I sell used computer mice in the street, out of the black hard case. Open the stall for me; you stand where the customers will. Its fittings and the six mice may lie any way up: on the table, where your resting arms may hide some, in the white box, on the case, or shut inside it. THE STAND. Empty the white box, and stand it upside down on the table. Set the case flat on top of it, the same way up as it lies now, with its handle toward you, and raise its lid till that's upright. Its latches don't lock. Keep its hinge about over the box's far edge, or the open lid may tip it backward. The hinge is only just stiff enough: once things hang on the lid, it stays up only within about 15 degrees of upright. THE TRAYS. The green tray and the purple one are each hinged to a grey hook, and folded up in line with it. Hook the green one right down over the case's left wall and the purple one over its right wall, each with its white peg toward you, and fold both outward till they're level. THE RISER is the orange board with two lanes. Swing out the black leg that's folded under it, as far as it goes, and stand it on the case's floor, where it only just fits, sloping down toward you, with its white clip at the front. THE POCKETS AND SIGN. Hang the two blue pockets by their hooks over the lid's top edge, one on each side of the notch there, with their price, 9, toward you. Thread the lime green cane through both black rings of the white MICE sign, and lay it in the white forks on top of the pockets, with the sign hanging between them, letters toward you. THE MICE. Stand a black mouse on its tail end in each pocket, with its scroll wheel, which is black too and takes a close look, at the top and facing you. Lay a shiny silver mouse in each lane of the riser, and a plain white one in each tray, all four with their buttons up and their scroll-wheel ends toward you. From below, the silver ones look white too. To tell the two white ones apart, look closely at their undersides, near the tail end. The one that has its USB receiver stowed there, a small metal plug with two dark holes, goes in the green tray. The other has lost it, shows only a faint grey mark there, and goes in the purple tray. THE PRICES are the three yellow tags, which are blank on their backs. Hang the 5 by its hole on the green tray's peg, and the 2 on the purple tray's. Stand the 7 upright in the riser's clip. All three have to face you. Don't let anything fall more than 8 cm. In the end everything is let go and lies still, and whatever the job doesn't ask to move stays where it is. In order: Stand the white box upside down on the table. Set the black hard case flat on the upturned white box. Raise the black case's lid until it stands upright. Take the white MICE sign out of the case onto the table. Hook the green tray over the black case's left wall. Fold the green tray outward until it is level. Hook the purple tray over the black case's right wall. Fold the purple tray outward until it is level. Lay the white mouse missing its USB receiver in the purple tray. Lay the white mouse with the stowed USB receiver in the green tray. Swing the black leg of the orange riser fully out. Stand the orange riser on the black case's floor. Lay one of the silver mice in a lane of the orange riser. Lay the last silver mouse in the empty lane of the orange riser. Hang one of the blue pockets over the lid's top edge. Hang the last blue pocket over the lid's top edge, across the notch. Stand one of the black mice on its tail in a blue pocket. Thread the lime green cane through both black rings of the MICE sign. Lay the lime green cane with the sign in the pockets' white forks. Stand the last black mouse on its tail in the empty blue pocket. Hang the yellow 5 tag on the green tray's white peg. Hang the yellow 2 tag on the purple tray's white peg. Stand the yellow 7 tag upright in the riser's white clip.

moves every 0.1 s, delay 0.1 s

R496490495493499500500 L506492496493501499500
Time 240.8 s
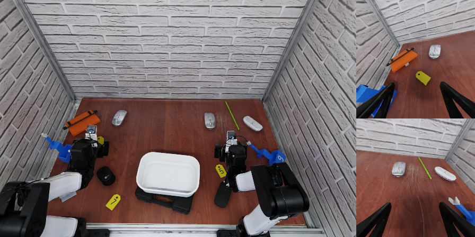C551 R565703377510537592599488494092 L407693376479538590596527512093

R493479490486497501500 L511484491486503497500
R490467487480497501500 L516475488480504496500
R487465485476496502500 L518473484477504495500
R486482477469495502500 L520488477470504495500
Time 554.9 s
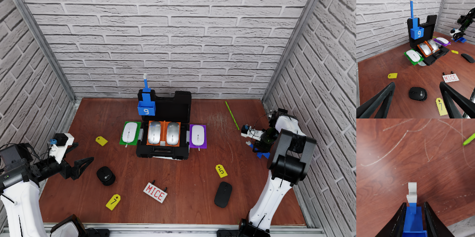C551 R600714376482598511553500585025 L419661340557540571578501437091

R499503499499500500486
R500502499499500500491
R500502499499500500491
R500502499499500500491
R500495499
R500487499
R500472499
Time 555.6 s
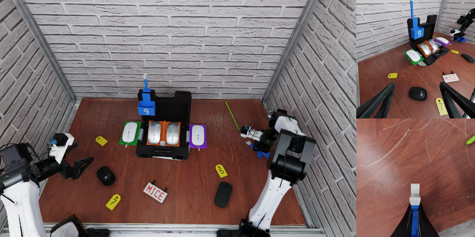C551 R599714376481598511553501585010 L419661340557540571578501437091

R500457499
R501461500
R501471498
R500481495
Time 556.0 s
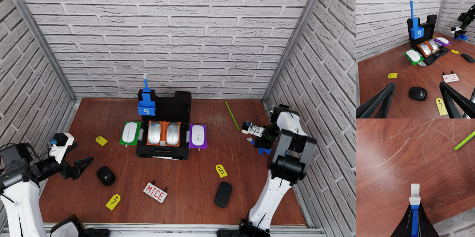C551 R599708376481598510553502585010 L419661340557540571578501437091

R500483496
R502483499
R502483500503500498491
R503483501503500498491
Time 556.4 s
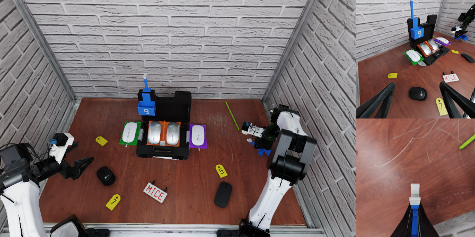C551 R599708375480598507553505585010 L419661340557540571578501437091

R503484502504500498491
R503487502503500498491
R502493501
hold
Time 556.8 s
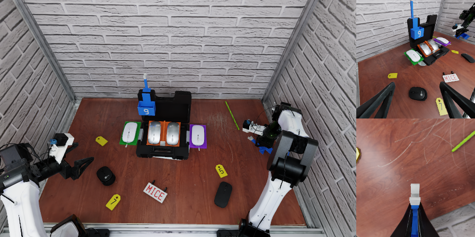C551 R599703375481598510553501585010 L419661340557540571578501437091

R501503499
R501503499
R501503500
R500503500
R500503500
R500503500
R500503500
R500503500
R500503500
R485487502505505503491
R469472504509510505491
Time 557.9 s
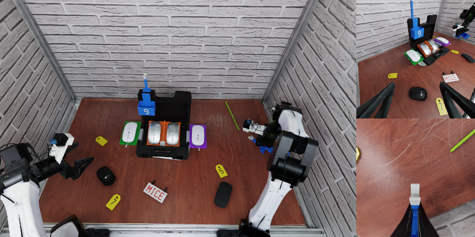C551 R599703375482598510553501585010 L419661340557540571578501437091

R456457506514514507491
R448444511518515508491
R448442514520517510491
R450447514519518511491
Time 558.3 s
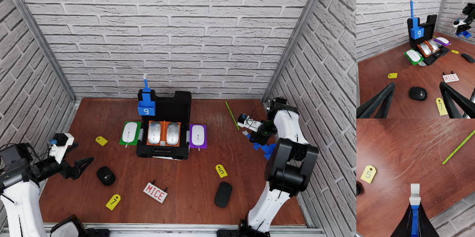C551 R587691376480595523562494579010 L419661340557540571578501437091

R450451513517519512491
R450452514517519513491
R450449515518520513491
R452448515519520513491
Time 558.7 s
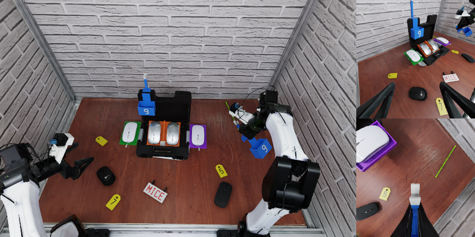C551 R571676377478589541573488567010 L419661340557540571578501437091

R454448516519521512491
R457448518519521511491
R458449520519522511491
R459448522520523511491
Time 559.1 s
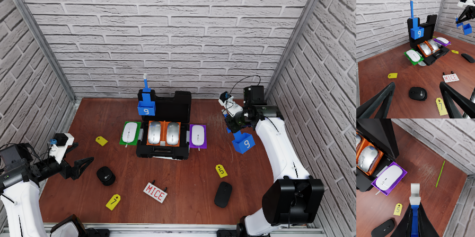C551 R554662379477579556584487553010 L419661340557540571578501437091

R460444525521524511491
R461438528524524511491
R462435531525524512491
R462440534525525512491
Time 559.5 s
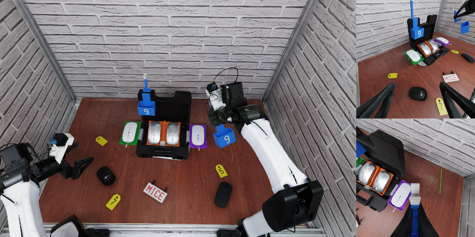C551 R538651382481570569592487538010 L419661340557540571578501437091

R465451537522524512491
R468462538520522511491
R476468534518520510491
R477470536518519509491
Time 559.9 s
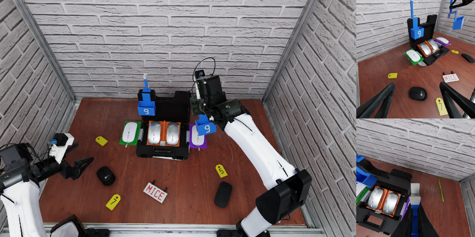C551 R524641389489557581597489520010 L419661340557540571578501437091

R475470537519518510491
R474472538519516510491
R482477529516513508491
R488482527514510507491
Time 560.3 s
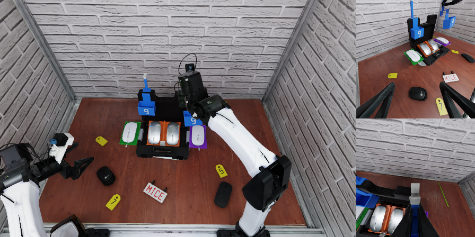C551 R515638398498548588599492507010 L419661340557540571578501437091

R492483525513509507491
R491484525512507507491
R490487523511506506491
R490488520510505506491
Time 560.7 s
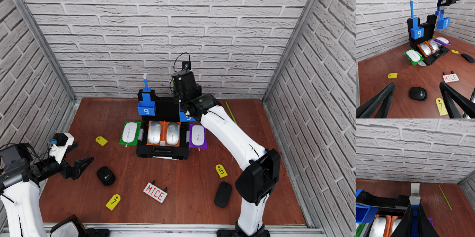C551 R513639403502544590600494500010 L419661340557540571578501437091

R491487517510504506491
R491486517510504506491
R491487517509504506491
R490487517509503506491
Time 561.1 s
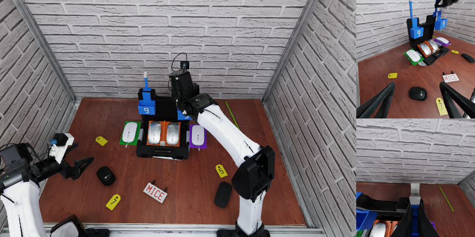C551 R512640406504542591600494498010 L419661340557540571578501437091

R490488516509503506491
R491488513509503505491
R493486511508502505491
R494486509508502505491
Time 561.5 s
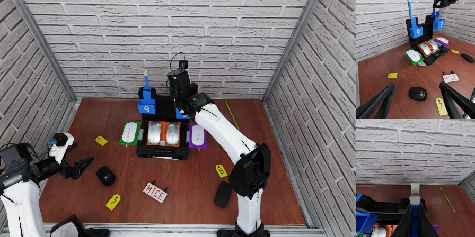C551 R510640408505541591600495496010 L419661340557540571578501437091

R494485509508502505491
R494486509508502505491
R495486509508502505491
R495487508507501505491
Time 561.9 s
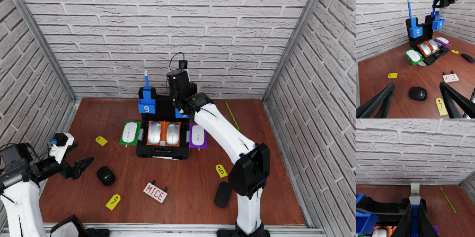C551 R510640409506540592600496496010 L419661340557540571578501437091

R497488506506501504491
R498490504504501503491
R499494502503501501491
hold
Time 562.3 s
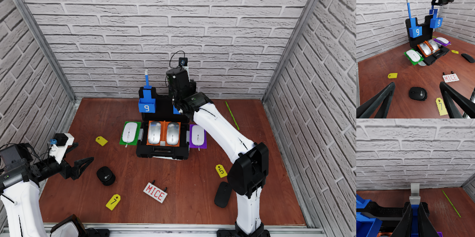C551 R509637410505534594600500495010 L419661340557540571578501437091

R500504499
R500505498
R500506499
R501506499
R501506499
R501506499
R501506499
R501506499
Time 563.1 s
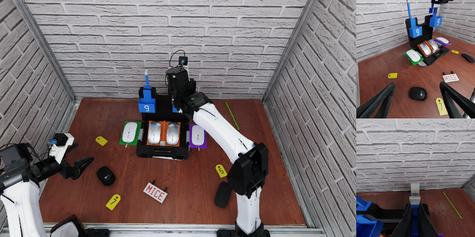C551 R509636411505533594600501494010 L419661340557540571578501437091

R501504499
R500503499
hold
hold
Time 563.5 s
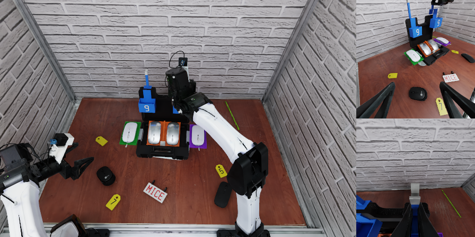C551 R509637410506534594600500494010 L419661340557540571578501437091

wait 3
R500500503499499500491
R500500507498499501491
R500500511497499501491
R499498513497499501491
R500496513497498502491
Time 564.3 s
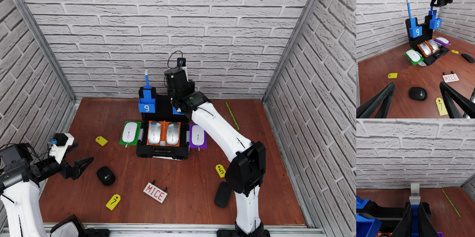C551 R508639412505537593600498495010 L419661340557540571578501437091

R503496513497499502491
R503497513497499502491
R502498513497499502491
R501499509497499502491
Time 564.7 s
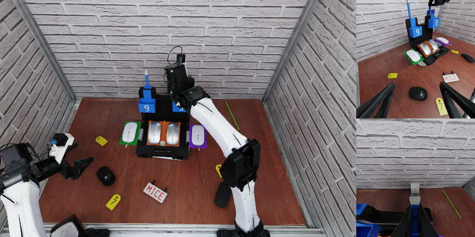C551 R507638415505539592600498496010 L419661340557540571578501437091

R502499505
R502498502
R502496502
R502497502
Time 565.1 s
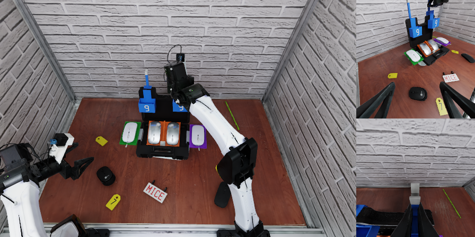C551 R507640417505542591600497496010 L419661340557540571578501437091

R502500502
R502503501
R502506501
R502506499
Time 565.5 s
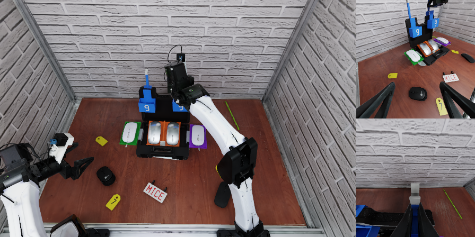C551 R507640418504541591600498496010 L419661340557540571578501437091

R502507495500499501491
R502509493
R503511492
R503510493
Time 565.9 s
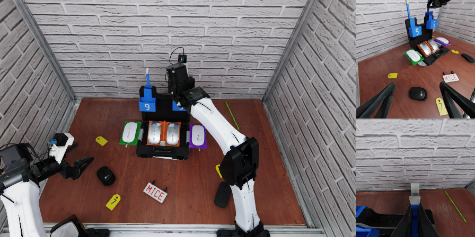C551 R508641418504538593600501495010 L419661340557540571578501437091

R502510494497499498491
R501510494496499498491
R501510494496499498491
R501510493496499498491
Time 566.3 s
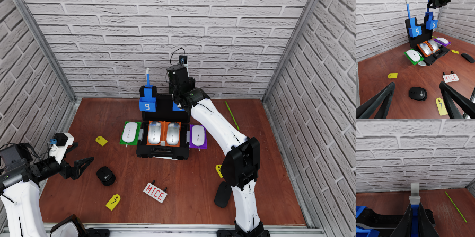C551 R508641418505536593600501495010 L419661340557540571578501437091

R501510493496499498491
R501509493496498498491
R500509494495499498491
R500509495496499498491
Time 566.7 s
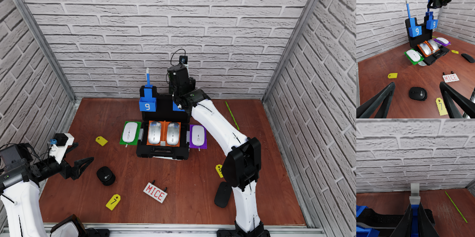C551 R509641418504536593600502495010 L419661340557540571578501437091

R500509497496499498491
R500509497496499498491
R500508497496499498491
R501508498497500498491
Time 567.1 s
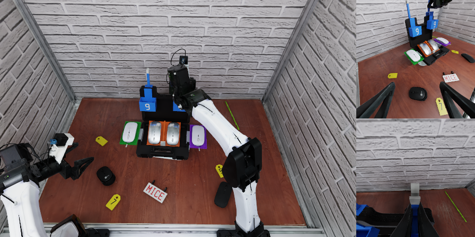C551 R509641417504536593600501495010 L419661340557540572578501437091

R501508498497500498491
R500508498497500498491
R500508499497500498491
R500508499497500498491
R500508499497500498491
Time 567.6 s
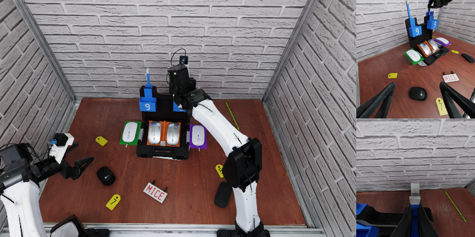C551 R509641417504537593600501495010 L419661340557540572578501437091

R500508499
R500508500
R499508500
R500508500
R499504500 L508496513500498500500
R499500499 L515492525501497499500
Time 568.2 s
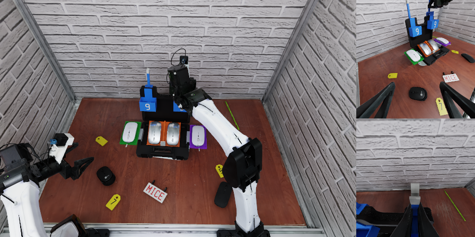C551 R509641417504537593600501495010 L419661341557540572578501437091

R499497500 L520489535502495499500
R498495499 L516487542503490498500
R496493499502500500491 L513487547503486498500
R495490500504500501491 L512487548504484498500
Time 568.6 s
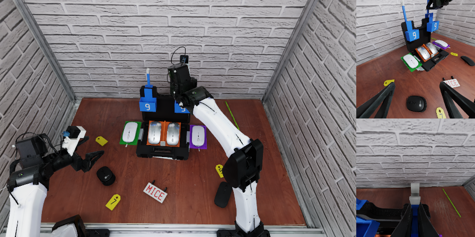C551 R510640415505541591600499496010 L428660348559540570576501435091

R495489494505500501491 L513489549505482498500
R496489488506500502491 L514491548506480497500
R496488483507500502491 L515490547507480497500
R496488482507500502491 L516491546507479497500
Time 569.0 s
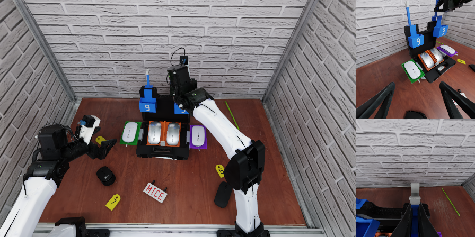C551 R510639412505540591600498495010 L437659359553539575581501442091

R497488484507501502491 L516491546508478496500
R498488487508501502491 L517490544509478496500
R498489493507501502491 L518489543511477496500
R499489500507501503491 L519488543512477495500
